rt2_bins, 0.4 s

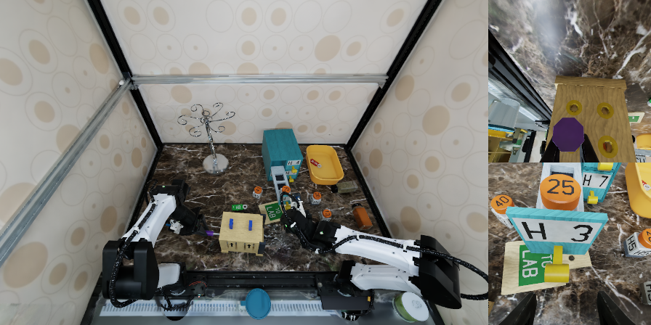R 238 -132 119, 78 3 -63, 10 -99 8, 56. L 161 217 119, -13 -51 -85, 99 -9 -10, 17. Camera -137 68 883, 65 0 -76, 0 -100 1

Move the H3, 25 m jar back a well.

0 137 136 159 132 173 134 103 128 128 128 128 128 128 255
